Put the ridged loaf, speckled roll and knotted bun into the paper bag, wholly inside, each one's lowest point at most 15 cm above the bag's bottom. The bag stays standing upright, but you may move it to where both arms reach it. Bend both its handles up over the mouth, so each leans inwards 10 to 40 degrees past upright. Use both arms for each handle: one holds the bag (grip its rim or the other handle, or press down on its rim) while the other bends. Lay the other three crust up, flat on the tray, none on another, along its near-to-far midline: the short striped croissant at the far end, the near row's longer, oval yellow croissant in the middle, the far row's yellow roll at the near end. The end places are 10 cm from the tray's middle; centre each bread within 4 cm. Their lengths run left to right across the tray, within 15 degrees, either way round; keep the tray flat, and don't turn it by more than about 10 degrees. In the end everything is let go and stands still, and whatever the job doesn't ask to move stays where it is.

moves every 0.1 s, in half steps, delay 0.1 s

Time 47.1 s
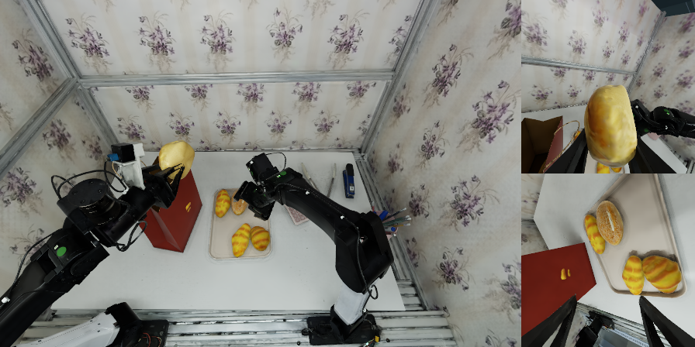C549 R493679372454586524580551469081 L456607352544504590587475458039

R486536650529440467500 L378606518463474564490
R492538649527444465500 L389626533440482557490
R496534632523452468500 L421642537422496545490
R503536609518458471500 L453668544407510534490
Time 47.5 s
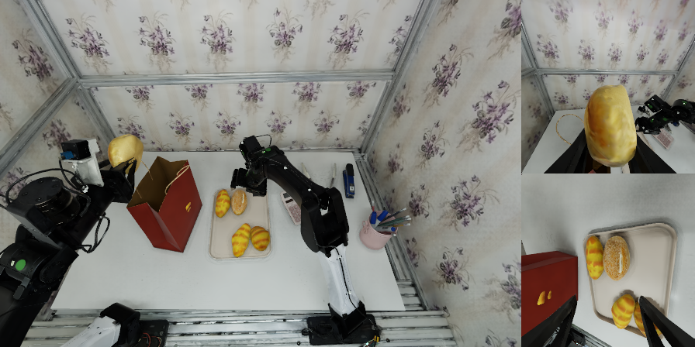C549 R489687395463591521593538499081 L428603354513508599599493487039

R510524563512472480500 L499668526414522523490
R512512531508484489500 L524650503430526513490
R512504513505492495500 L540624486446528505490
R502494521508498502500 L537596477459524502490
